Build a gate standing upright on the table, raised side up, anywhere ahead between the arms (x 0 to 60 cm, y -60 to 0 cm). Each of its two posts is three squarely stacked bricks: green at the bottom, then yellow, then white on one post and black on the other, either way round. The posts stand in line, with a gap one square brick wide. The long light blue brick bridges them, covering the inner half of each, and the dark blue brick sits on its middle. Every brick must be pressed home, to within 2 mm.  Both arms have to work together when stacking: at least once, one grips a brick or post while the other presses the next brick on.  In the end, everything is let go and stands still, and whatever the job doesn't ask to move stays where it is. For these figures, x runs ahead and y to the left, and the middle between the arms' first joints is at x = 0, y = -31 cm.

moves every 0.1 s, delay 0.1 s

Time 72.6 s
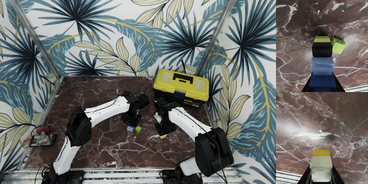C551 R541701338501600499594499535030 L495697350499600499593501463031

L491464501501489499490
L483468503501482499490
L476474505501477498490
L469479507502474498490
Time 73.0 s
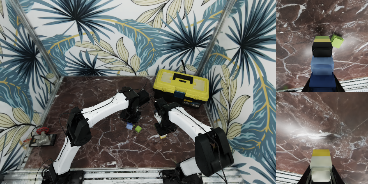C551 R541701338501600499594499535030 L491692349495600496597504477031

L465478509504472496490
L467477511505472495490
L471479513506473494490
L474482517507473494490
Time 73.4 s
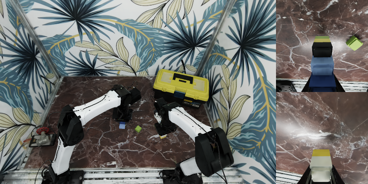C551 R541701338501600499594499535030 L480690350494600494600506501031

L474485518507473494490
R486498505500494500490 L477486521507473494490
R472496510500488500490 L479485523507474494490
R472496510500488500490 L486485520507480494490
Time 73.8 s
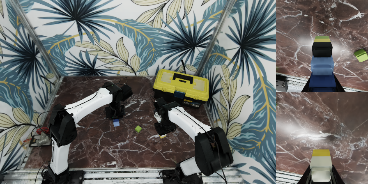C551 R538701340501600499593499538030 L471690355494600494596507527031

R469498510500485500490 L488485520507482495490
R468499509499484500490 L489485520506482495490
R466500510499483500490 L489485521506483495490
R463500510499482500490 L489485525507481495490
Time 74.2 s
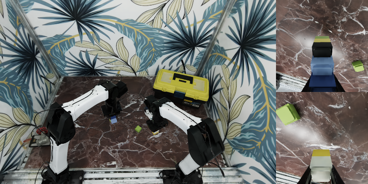C551 R526700346500600501584499554030 L466690360495600494589507545031

R463500510499481499490 L491485526506481495490
R465500509499482499490 L493486525506482496490
R469505507499482499490 L492491524505482497490
R475508504498484498490 L491496521503484498490
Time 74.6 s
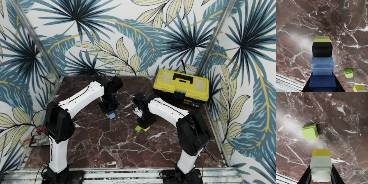C551 R515700350500600502575499566030 L464688365498600498581503558031

R479509503498486498490 L491497519502485498490
R481508502498487499490 L493495517503487498490
R487506500499490499490 L495493514503490498490
R493503499499493499490 L497496511503491498490
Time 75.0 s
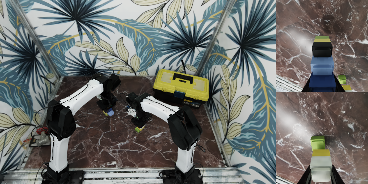C551 R509703352501600500567499575030 L461689369497600497573504568031

R496502498499496499490 L497499511503491498490
R498501497499497499490 L496501511503491498490
R499501496 L496503512503491498490
R499502496 L497504512504491497490
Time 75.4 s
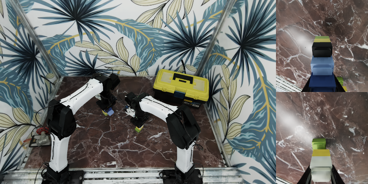C551 R508703353500600500566499576030 L460690371497600497568504573031

R499502496 L497506512503491498490
R500502496 L498505511503492498490
R500501497 L499502510503494498490
R501500498 L499499509504496497490
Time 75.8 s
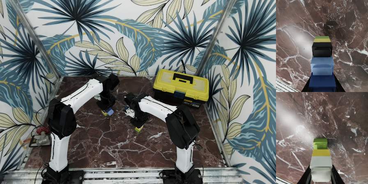C551 R508703352501600500564500577030 L460692372497600497564505577031

L499498508504498497490
L499497507503498498490
L499496506503498498490
L499495506503499498490
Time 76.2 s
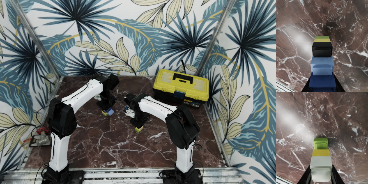C551 R508703352501600499564500577030 L459693373498600497562504578031

L500495504503499498490
L500495502
L501496500
L500495499
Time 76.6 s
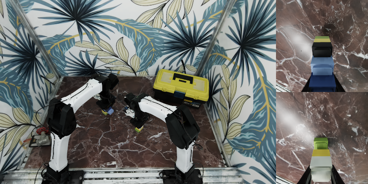C551 R508703352501600499564500577030 L459693374498600498562502579031

L500494499
L500494499
L500496499
hold
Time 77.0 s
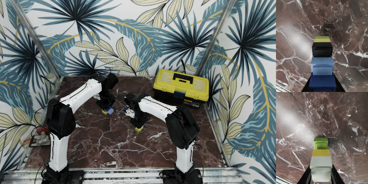C551 R508703352501600499564500577030 L460692374499600500562500579031

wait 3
R496503502
R494505503
R492506505
R493504504
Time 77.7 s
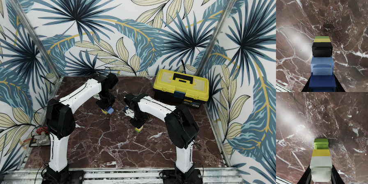C551 R507705352502600498564500577030 L460692374499600500562500579031

R494502504
R496501503
R496502503
R497503503
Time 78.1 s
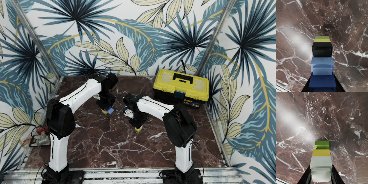C551 R507705352502600498563500577030 L460692374499600500562500579031

R497505503
R498506502
R499506501
R500506499
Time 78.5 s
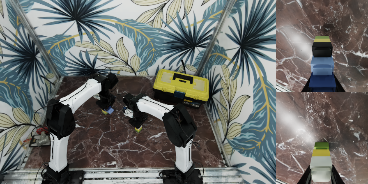C551 R506706353501600499563500577030 L459692373499600500562501579031

R501507498
R502508497499501499490
R502507497
R502506497
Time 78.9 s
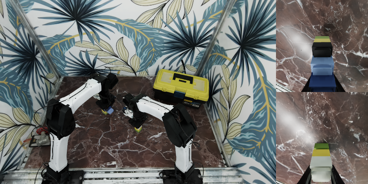C551 R506706353501600499563500577030 L459692373499600500562501579031

R501506498
R501505498
R501505498
R502505497
R502505497
R502504497
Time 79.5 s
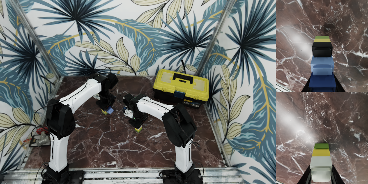C551 R506706353501600499564500577030 L459692373499600500562501579031

R511505495497500495490
R520505494496500491490
R520506494496500491490
R521506493496500491490
R519505492496500491490
R520506492496500490490
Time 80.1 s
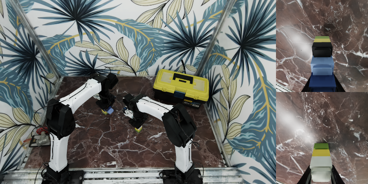C551 R506706353502600499564499577030 L459692373499600500562501579031

R521506492496500490490
R521506492496500490490
R509508493496500495490
R499511495497499499490
R498511495497499500490
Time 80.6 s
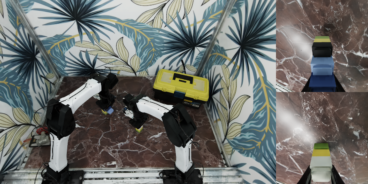C551 R507707353504600499564498577030 L459692373499600500562501579031

R501514495496500499490
R503515493495500498490
R505518491494500497490
R507521489493500496490
R507520489493500496490
R507520489493500496490
R503511493496500498490
R499502498499500500490
R499502498
R499503498
R499503498
R499503498
R499503498
R499503498
R499503498
R499503498
R500500499499500502490 L488495505
R500497500501500503490 L476490509500501500490
R495486500501500503490 L464490514
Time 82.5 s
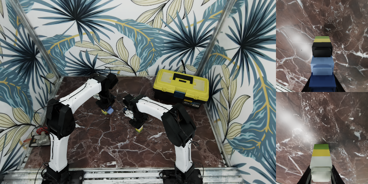C551 R507707353504600499564498577030 L457692374499600499561502579031

R491476500 L457490517501502499490
R488468502 L461490517502504499490
R474469505501500503490 L464490515502505499490
R465477506 L465490514502506499490
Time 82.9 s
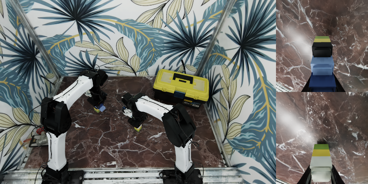C551 R502701355502600502563498577030 L442692379498600497560504580031

R458486505 L464489515503506499490
R471493501 L474489513503505498490
R472493501497502500490 L476493513503505499490
R471492503498502500490 L477497514503505499490
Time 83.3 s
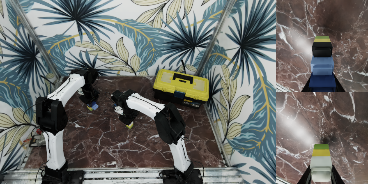C551 R492701356502600501563498578030 L433691382498600496562504579031

R461491507 L474501516503504499490
R470494503 L478502515503503499490
R477501500 L488501513503503499490
R484505500 L498501510503504499490
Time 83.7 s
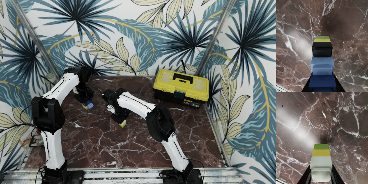C551 R480702358502600501563498578030 L425691384499600497563503578031

R483507502 L501502509503503499490
R483507502 L502501509503502499490
R485504502 L502502508503502499490
R487500503 L502501507
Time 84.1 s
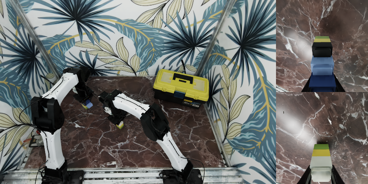C551 R476706358503600500563498577030 L426691385499600498564502577031

R491497503 L501501505
R495498501 L501501503
R496500501 L500500502
R497500501
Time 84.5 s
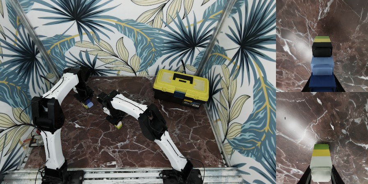C551 R474707359503600500564498577030 L426692386500600499565501576031

R497502501
R497504500
R498505500
R498505500
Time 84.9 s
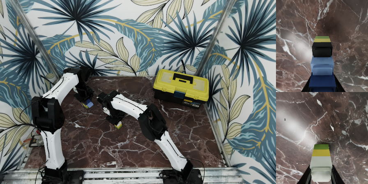C551 R474707359502600500564498577030 L426692386500600500565500576031

R499505498
R499505498
R499505499
R499505499
R499505499
R499505499
R499505498
R499505499
R500501499499500500508
R500497499
R500497499499500500528
R499497500499500501527
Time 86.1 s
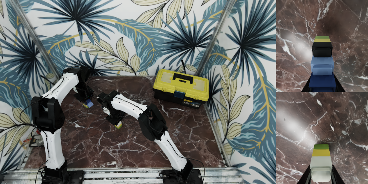C551 R474707359502600500564498577049 L426692386500600500565500576031

R498497500500500501515
R498497500
R499497500
R498497500
R498499501504500507500
R498500501510500513500
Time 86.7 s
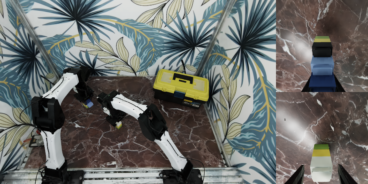C551 R474708359502600500564498577057 L426692386500600500565500576031

R498498502514500518500
R489484510520500525500
R478475519525500531500
R476476520526500532500
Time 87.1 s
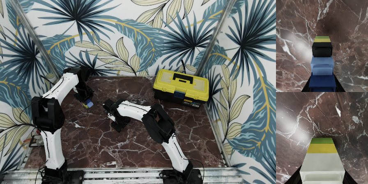C551 R480714354492599508564499577057 L426692386500600500565500576031

R477480520525500531500
R477481520524500530500
R476478520525500530500
R476475520525500531500
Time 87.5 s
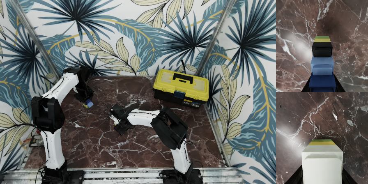C551 R480718354471592526564499577057 L426692386500600500565500576031

R476472521526500532500
R476469521527500532500
R478470520526500531500
R481471518526500530500
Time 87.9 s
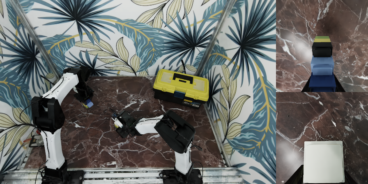C551 R477718355451577541564500576057 L426692386500600500565500576031

R484472516525500530500
R485473515525500529500
R485474515525500529500
R487476514525500529500
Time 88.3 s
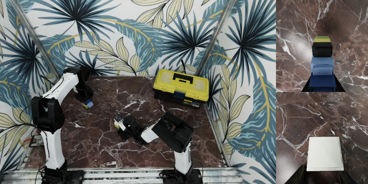C551 R476718356438558552564500576057 L426692386500600500565500576031

R491477512524501528500
R494478509524501528500
R497478507518501521491
R499478505513501514491
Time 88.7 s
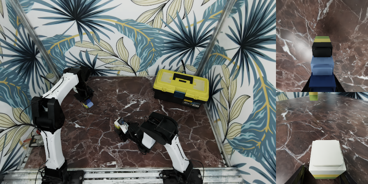C551 R473717358427530561564500577051 L426692386500600500565500576031

R502483504507501507495
R502485504505500505500
R501485504505501505500
R501486503505500504500
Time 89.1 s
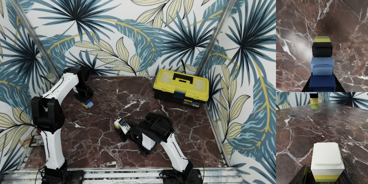C551 R472715358426527561564500577048 L426692386500600500565500576031

R501488504504501504500
R501491504503501503500
R501494503
R501497501
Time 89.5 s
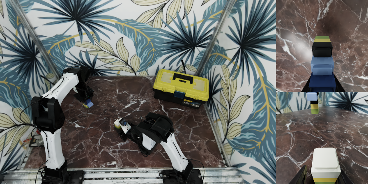C551 R473713359425523563564500577048 L426692386500600500565500576031

hold
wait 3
R501501502 L513500493
R503501503 L525500486
R503500503 L535501480
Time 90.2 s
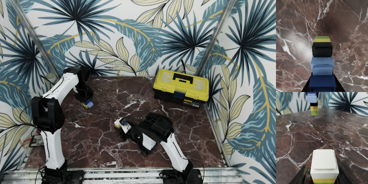C551 R473713360426522563565500576048 L429693384499600498565502576031

R501500502 L541499476
R500500500 L537495480503498499490
R499500499500499500460 L535493481504496499490
R499500499500499500460 L535494481504496499490
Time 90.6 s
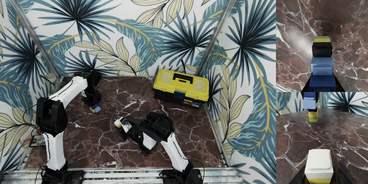C551 R474712360426522564565500576030 L442693376499600497566503575031

R499500499500499500470 L535496480503496499490
R499501499499499500470 L536497479503497499490
R499501499499499499470 L534497480503496499490
L531496482502496499490
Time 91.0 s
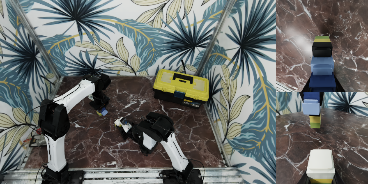C551 R474713360426522563565500576031 L453694370499600497567503575031

L523496487502496499490
L517500490502496499490
L514503492502497499490
L513506492502497500490
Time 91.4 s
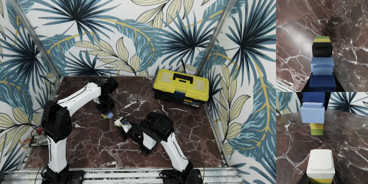C551 R474713360425522563564500576031 L461694367499600498565502576031

L512506492
L510506493
L507506495
L505507495
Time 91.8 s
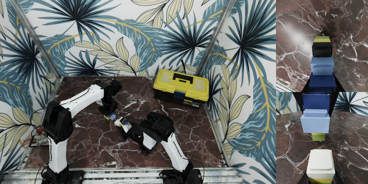C551 R474713360426523563564500577031 L464695365499600498564502576031

L505507495
L505507495
L503506496
L501505497
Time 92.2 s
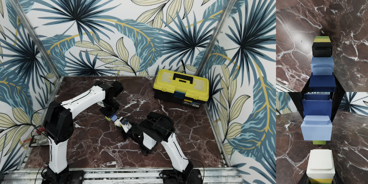C551 R474713360426523563564500577031 L466696364500600499564501577031

R500501501 L499504498
R500502501 L499504498
R500502501 L499504498
R500502500 L499503498
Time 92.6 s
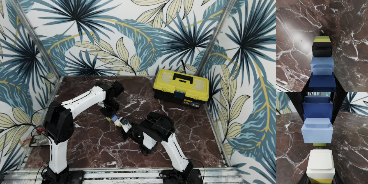C551 R473713360425523562564500577031 L466697363499600498564502577031

R500502500
R500502500
R500502500 L499498501
R500502500 L499498500
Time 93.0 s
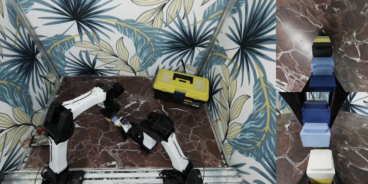C551 R473713360425523562564500577031 L466698363499600499564502577031

R500502500 L500498500
R500502500 L500498500
R500502500 L500498500
L500498500
L500498500
L500498500
R501502500 L500498500
hold
